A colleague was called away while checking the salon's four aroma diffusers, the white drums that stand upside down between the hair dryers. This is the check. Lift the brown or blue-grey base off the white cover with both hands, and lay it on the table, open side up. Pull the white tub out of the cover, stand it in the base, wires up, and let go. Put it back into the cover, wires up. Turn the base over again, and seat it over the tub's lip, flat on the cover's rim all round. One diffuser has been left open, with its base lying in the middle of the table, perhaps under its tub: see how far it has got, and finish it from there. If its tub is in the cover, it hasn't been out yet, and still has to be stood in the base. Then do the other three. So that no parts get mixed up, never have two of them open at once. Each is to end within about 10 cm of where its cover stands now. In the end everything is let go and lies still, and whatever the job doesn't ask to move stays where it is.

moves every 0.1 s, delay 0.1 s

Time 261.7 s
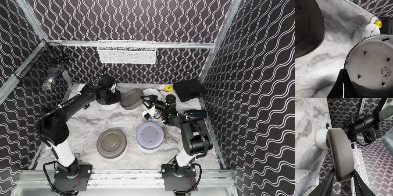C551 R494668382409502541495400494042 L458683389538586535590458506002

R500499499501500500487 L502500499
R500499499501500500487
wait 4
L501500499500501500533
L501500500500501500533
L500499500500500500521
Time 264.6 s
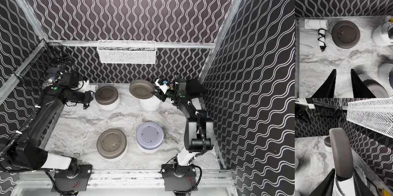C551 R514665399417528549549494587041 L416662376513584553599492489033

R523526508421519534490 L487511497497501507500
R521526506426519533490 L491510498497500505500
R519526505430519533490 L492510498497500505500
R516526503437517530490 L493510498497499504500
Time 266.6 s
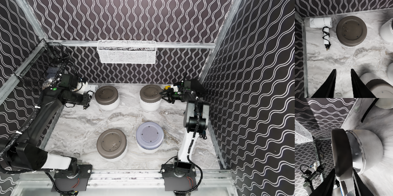C551 R528689407416540535536591482039 L412665375507586551599499488033

R499497499
hold
hold
hold
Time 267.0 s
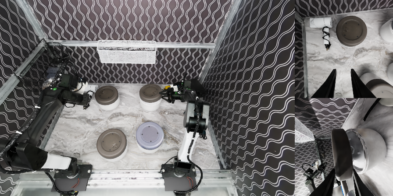C551 R528688407415540535536592482039 L412665375507586551599499488033

hold
R500502500501500500490
R500503501501500501490
R499505501502500502490
R498508501503500503490
R498510500501500503490
R499510500
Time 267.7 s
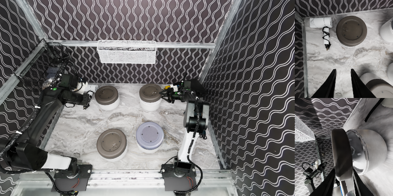C551 R528689407414538535535593485039 L412665375507586551599499488033

R499508500
R499508500
R499508499
R499508498
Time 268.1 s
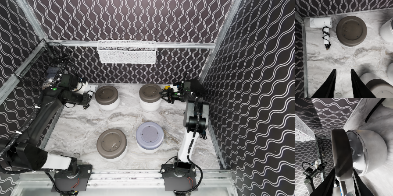C551 R528689408414537536534593487039 L412665375507586551599499488033

R499508498
R499508498
R500507499
R500504499
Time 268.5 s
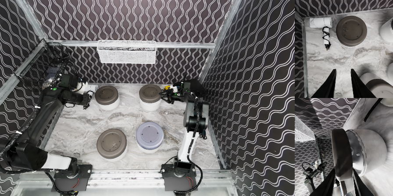C551 R528691408414537536534593485039 L412665375507586551599499488033

hold
hold
hold
hold
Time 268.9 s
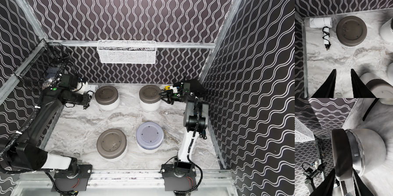C551 R527691407414536535533593484039 L412665375507586551599499488033

R501500500
R501502500499500498490
R502504499
R502506498499501496490
R502506499499501496490
R503506499499501496490
R503505499499501496490
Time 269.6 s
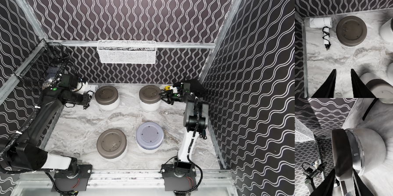C551 R527692407414537535533593484039 L412665375507586551599499488033

R504505499499501496490
R506505499499501496490
R507505498499502497490
R508504499499502497490
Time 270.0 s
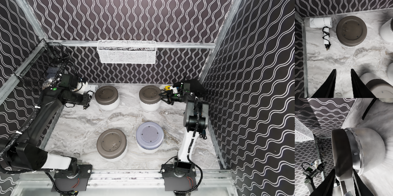C551 R528692407414537535533593484039 L412665375507586551599499488033

R507504499499502497490
R505502499500501497490
R503502499499501497490
R503503499499500497490
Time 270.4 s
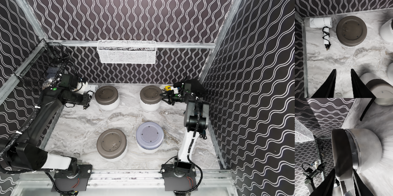C551 R529692407414537535533593483039 L412665375507586551599499488033

R503502499499501497490
R503502499499501497490
R502502500499501497490
R502502500499501497490
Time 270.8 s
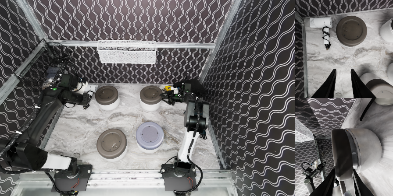C551 R529692406414537535534593484039 L412665375507586551599499488033

R502502500499501498490
R502502500
R502502500
R502502500
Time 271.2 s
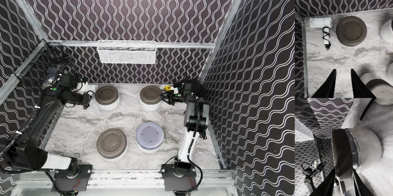C551 R529692406414537535534593484039 L412665375507586551599499488033

R502502500
R502502500
R502502500
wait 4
R500500502
R500499504500502499490
R498498505
R496498505500501500490
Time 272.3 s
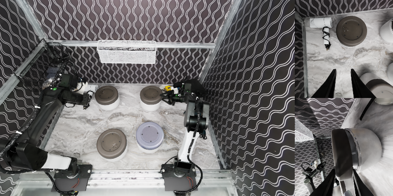C551 R529692406414538535534593484039 L412665375507586551599499488033

R495498506
R493497506
R494497506
R495498506
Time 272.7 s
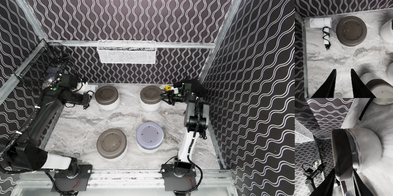C551 R529692406414538535533592482039 L412665375507586551599499488033

R496498506
R496498506
R495498505
R495498505
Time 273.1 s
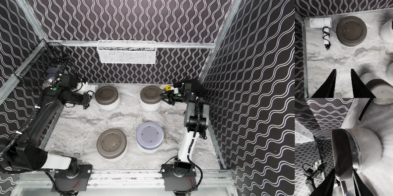C551 R529692406415538536533592481039 L412665375507586551599499488033

R496498505
R497497503
R497496501502499502490
R498496501503498502490
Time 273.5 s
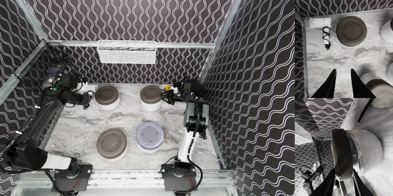C551 R529693407416540537536591481039 L412665375507586551599499488033

R498496501503498502490
R498496500502498502490
R498497499502498502490
R498497499502498502490
R498497499502498502490
R498497499502498502490
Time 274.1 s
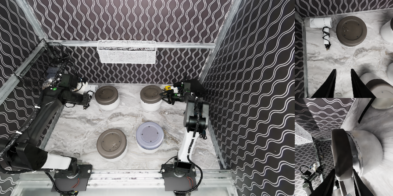C551 R529693408416540537536592482039 L412665375507586551599499488033

R498497499501498502490
R498497499
R498498499
R498498499
